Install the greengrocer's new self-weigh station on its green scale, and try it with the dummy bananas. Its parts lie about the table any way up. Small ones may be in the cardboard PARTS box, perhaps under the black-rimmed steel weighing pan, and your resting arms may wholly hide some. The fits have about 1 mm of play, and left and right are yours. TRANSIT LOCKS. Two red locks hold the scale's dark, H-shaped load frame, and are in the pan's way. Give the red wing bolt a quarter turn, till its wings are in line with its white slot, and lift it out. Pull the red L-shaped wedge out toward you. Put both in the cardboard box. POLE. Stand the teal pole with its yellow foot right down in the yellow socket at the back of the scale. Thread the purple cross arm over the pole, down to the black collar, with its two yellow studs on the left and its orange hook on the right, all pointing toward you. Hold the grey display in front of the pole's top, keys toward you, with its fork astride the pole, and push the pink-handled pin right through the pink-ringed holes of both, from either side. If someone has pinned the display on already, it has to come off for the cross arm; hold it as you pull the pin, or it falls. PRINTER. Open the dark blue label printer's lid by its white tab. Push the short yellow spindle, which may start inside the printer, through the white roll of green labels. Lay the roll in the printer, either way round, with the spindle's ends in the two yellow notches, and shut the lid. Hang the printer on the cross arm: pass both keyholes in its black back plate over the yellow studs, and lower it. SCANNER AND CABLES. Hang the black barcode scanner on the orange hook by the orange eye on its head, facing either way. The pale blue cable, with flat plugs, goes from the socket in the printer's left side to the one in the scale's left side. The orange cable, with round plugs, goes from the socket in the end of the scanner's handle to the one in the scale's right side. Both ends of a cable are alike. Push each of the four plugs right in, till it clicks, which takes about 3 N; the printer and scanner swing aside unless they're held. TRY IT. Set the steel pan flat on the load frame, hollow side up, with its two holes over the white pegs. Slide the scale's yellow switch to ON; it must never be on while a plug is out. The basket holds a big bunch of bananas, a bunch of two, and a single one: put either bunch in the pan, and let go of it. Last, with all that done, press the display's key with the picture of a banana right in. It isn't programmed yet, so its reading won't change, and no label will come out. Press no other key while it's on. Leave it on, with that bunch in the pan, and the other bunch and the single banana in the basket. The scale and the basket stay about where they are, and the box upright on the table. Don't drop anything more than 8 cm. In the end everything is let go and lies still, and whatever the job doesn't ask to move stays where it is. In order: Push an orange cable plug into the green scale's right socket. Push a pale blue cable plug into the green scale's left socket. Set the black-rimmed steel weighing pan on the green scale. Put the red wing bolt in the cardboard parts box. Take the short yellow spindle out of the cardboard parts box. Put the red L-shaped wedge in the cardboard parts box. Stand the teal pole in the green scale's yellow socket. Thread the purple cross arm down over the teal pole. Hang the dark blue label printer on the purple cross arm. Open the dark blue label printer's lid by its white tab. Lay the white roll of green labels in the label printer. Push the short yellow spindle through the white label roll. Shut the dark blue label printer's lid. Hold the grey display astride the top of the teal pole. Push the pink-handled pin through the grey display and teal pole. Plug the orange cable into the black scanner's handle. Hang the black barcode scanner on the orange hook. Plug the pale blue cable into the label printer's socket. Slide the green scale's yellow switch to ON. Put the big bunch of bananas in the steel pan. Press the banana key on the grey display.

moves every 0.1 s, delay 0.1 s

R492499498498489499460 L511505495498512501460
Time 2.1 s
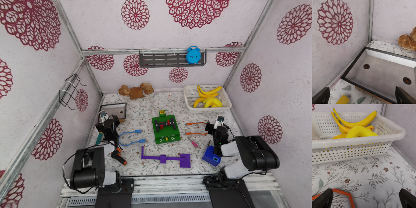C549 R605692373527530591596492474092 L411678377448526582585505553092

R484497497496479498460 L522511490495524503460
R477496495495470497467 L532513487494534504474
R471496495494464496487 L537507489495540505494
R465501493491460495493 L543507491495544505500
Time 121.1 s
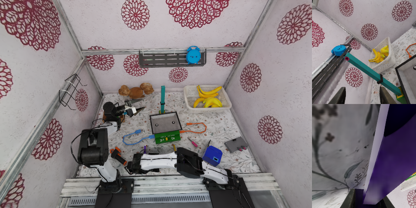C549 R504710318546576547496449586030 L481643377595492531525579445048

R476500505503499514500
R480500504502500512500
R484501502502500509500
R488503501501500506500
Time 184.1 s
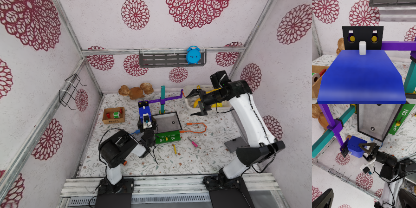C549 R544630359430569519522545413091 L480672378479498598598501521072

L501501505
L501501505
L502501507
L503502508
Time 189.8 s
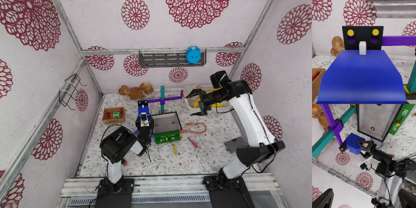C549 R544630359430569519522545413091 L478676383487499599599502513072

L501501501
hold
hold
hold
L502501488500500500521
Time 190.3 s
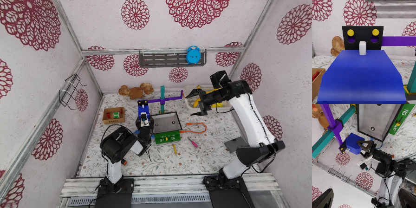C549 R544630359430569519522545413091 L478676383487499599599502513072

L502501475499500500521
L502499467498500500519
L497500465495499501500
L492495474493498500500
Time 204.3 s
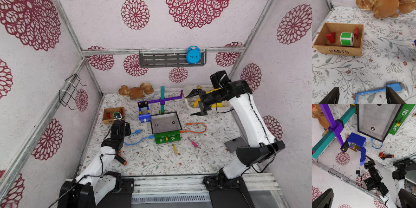C549 R544630359430569519522545413091 L441682365486561578599501517066

L490507517489507498500
L487507520489507498500
L478508529487504498500
L484506520490504498500
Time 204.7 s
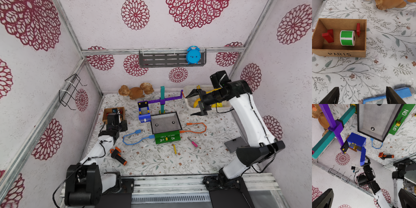C549 R544630359430569519522545413091 L435685372490571570599502513066

L487505520491504498500
L486506522490504498500
L481507529489503498500
L484507522490502498500
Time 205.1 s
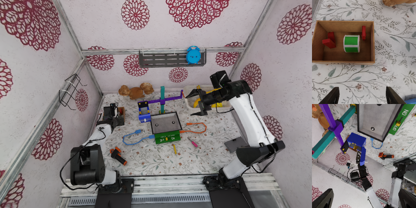C549 R544630359430569519522545413091 L428688383492578562599502511066

L488507515491502498500
L491506511491502498500
L490505511492501498500
L491505509493501498500
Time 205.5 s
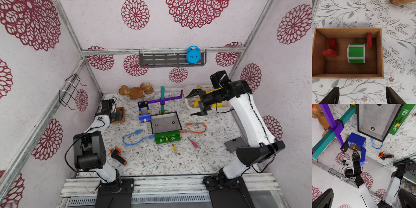C549 R544630359430569519522545413091 L424690390493582557600502509066

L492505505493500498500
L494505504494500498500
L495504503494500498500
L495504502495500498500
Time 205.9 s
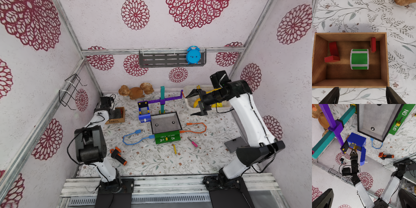C549 R544630359430569519522545413091 L422691393493584554600502509066

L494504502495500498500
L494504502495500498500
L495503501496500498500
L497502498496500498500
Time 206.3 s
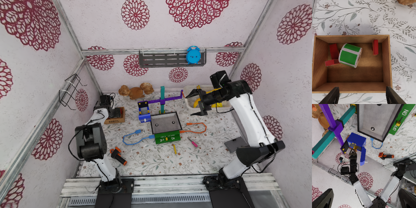C549 R544630359430569519522545413091 L420692396494586551600502508066

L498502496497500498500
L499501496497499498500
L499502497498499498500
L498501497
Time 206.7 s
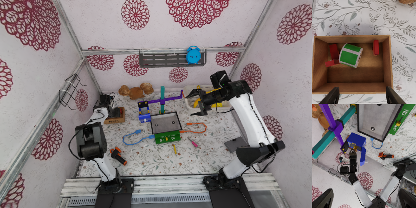C549 R544630359430569519522545413091 L420692395494586550600502508066

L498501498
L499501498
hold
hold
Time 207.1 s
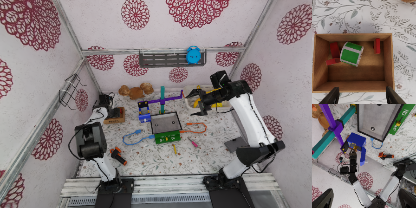C549 R544630359430569519522545413091 L420692395495587549600501508066

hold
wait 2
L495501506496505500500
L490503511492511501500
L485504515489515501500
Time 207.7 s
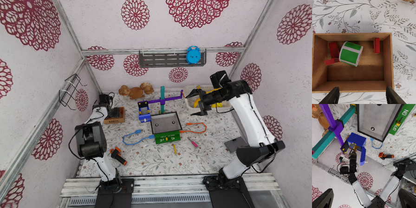C549 R544630359430569519522545413091 L419692397497588548600500506066

L486506510487518501500
L489508504485519501500
L493509501485519501500
L496512499485517501500
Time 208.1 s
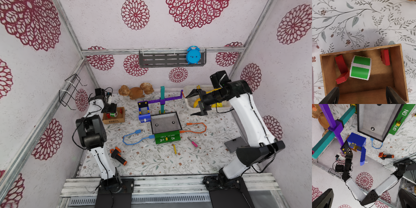C549 R544630359430569519522545413091 L413692404502592539600502492066

L498515497484515500500
L500518496485512500500
L502521495485509500500
L503522492487506500500
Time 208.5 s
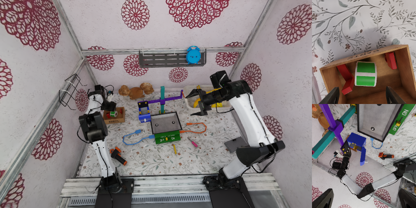C549 R544630359430569519522545413091 L411696407505596528598501481066

L504520493489504501500
L504518493492503501500
L502512495494503502500
L501510496496502502500
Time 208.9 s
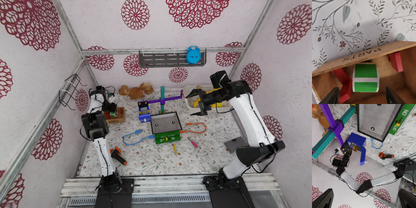C549 R544630359430569519522545413091 L411701406506597521598498480066

L501510497497502502500
L502512498497502502500
L502514498497502502500
L502516499497502502500
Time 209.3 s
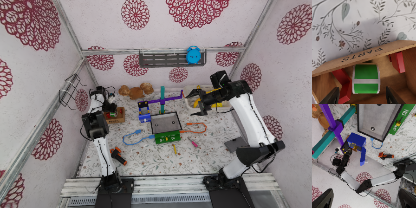C549 R544630359430569519522545413091 L411702407506598521598498480066

L502514499497502502500
L503511498498502502500
L503509498498502502500
L503508498498502502500
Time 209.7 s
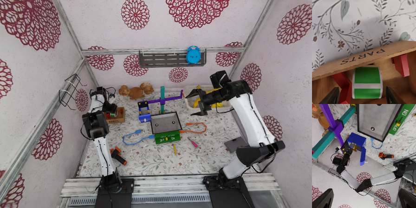C549 R544630359430569519522545413091 L411704407506598521598498480066

L503508496497502502500
L503508496497502501500
L503508496497502501500
L502507496
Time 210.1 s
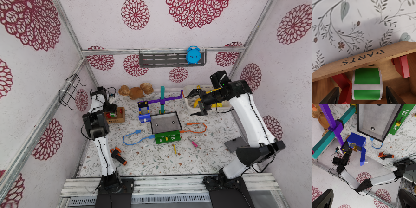C549 R544630359430569519522545413091 L411704407505598520598499479066

L501506497
L501504498
L500501499
hold
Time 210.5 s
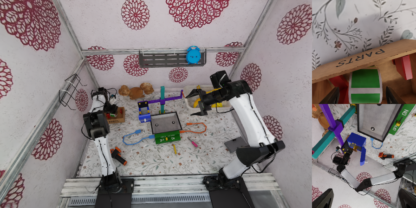C549 R544630359430569519522545413091 L411706406505598518598499478066

hold
hold
R500501500500500500460 L500499500500500500460
R500501500500500500460 L500499500501500500460
R500500500500500500466 L500499500501500500460
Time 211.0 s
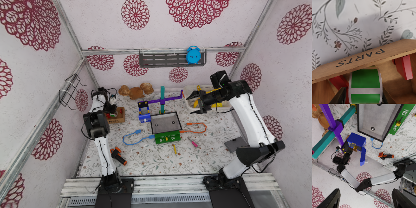C549 R544630359430569519522545413052 L411706406505598518597499478039

R500500500500500500486 L500499500500500500462
R500500500500500500493 L501499499500500500462
L501499499500500500462
hold
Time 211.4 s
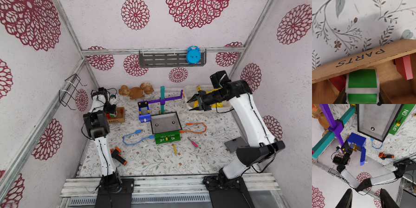C549 R544630359430569519522545413039 L411706406505598518597499478039

hold
R497521490504492493500 L502484496
R493542481508483485500 L503469493
R491558472513475478500 L504454492
R491558472519471476500 L505439491
R493555475522470475500 L508427491506503498490
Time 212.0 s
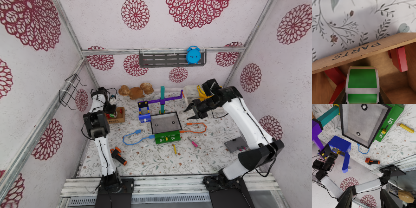C549 R540648350441580506546541421039 L413702404506599514597497477039

R494554478524470475500 L512423487508505496490
R494555481524470475500 L520421476510511491490
R495557482523470475500 L527419473514516487490
R495557484523471476500 L534418469517521483490
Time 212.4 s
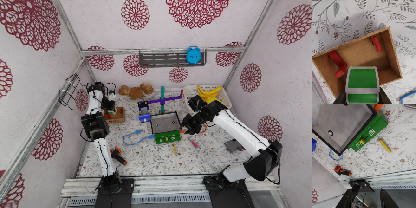C549 R537668339461592503579535449039 L417684399512597519595494469039

R494556485523471476500 L539422466517524481490
R493555486524471477500 L544430466517524480490
R492553487524471477500 L549437467516525479490
R492555488523472477500 L558444467515524479490
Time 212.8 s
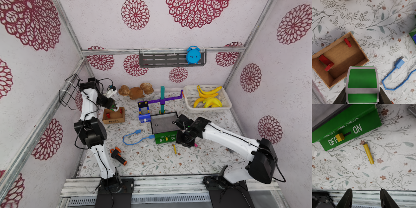C549 R534688329482598509597519484039 L429665389533591527584485448039

R491558489522472476500 L564446469516524479490
R495540498517482483500 L569449469516523479490
R499518507513491491500 L573448471517524479490
R500500514509498498500 L573447472517523479490
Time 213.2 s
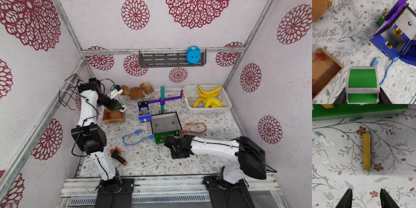C549 R531703323497598520599501511039 L448654380553581526567478429039

R502496512507499499500 L571447472517522479490
R504498508504500498500 L570448471517521479490
R505498506503500497500 L569447470517521479490
R505498504502500498500 L567451473517519479490
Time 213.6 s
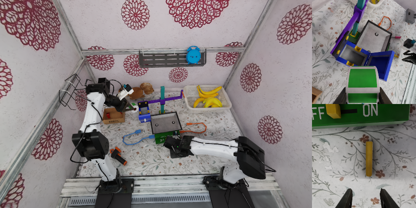C549 R530703325496597524599501511039 L469644371570568519546476415039

R504499502 L566454477516517480490
R502499501 L564467483513513483490
L564475490511509485490
L565488497509504488490
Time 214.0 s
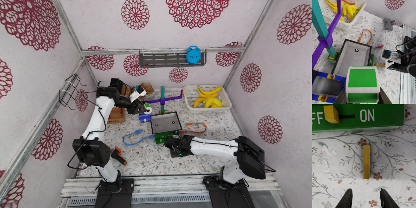C549 R531702326497597526599500512039 L488639364580559513530480407039

L565494503508501490490
L544489508508498491490
L521480513509496493490
L504474515510495493490
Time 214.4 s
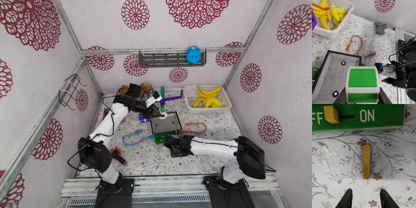C549 R531702326497597526599500512039 L508644360583555508523478405039

L499474512509496495490
L498476508508497495490
L497478506507498496490
L497479504507499496490
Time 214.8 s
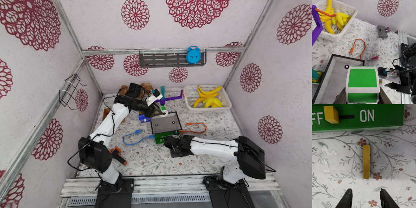C549 R531702326497597526599500512039 L508643363584553511526480405039

L499483502505500497490
L501488501504500498490
L502493500
L501497499
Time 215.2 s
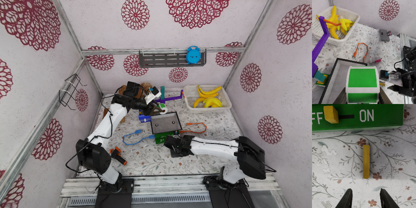C549 R531702326497597526599500512039 L507638364585550516527484405039

L501499498
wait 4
R500509501
R500516503
R500521504
R498518503
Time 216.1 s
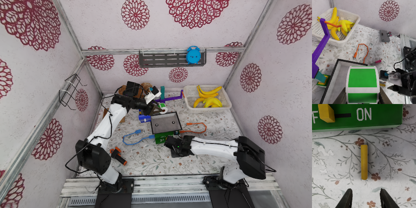C549 R532704326498597526599500511039 L507638364585550516527485405039

R496518503
R496517503
R497518503
R498518502
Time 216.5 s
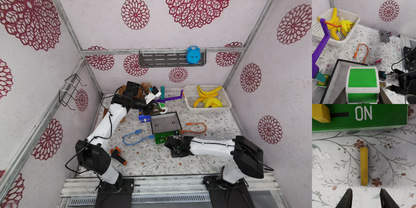C549 R532707327497597526599500511039 L507638364585550516527485405039

R498518502
R499518502
R499517502
R499514501
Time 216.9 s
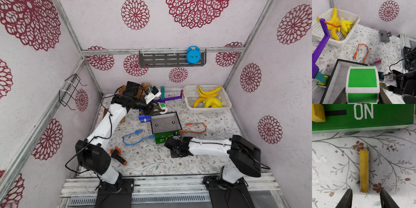C549 R532710327497597526599500511039 L507638364585550516527485405039

R498511500
R498510500
R499510500
R500510499
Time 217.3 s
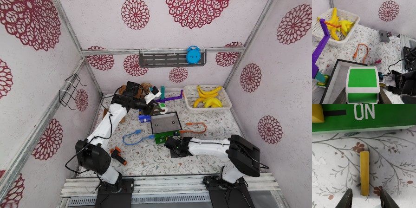C549 R531711328496596526599501511039 L507638364585550516527485405039

R500509499
R501508499
R500504499
hold
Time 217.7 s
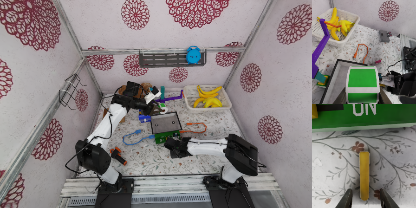C549 R532713328498597525599500511039 L507638364585550516527485405039

hold
hold
hold
R500500500501500499461
